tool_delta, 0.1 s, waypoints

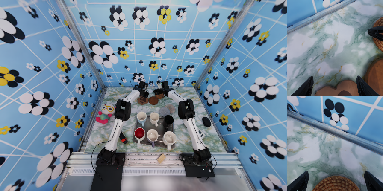R 162 761 704, -31 67 68, 91 0 41, 91. L 11 759 646, 28 80 52, 87 1 -49, 73. Camera 798, 0 77 64, 100 1 0

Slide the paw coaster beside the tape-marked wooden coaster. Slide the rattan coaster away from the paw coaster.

R506501498500501500501 L506506497498503502499
